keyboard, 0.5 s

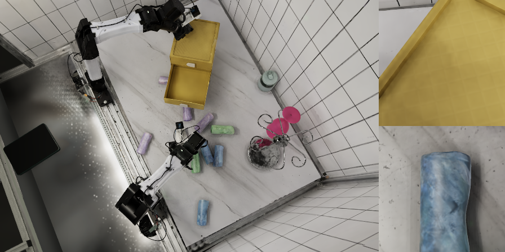R -31 1298 223, -9 91 40, 98 1 18, 68. L 4 1155 706, 64 73 26, 37 0 -93, 0. Camera 1391, 0 97 23, 100 0 0

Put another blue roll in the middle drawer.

R> a5 f60 w25
